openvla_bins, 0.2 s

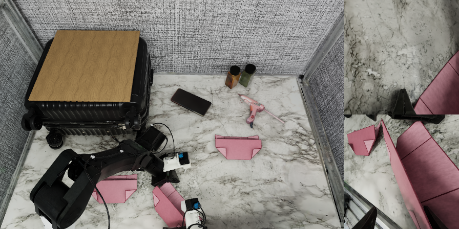R 9 352 750, -57 -2 82, 82 7 57, 64. L 13 231 856, 66 57 50, 2 65 -76, 0. Camera 862, -1 -53 -85

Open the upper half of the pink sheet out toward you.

134 116 123 129 137 144 156 128 128 129 128 128 128 0
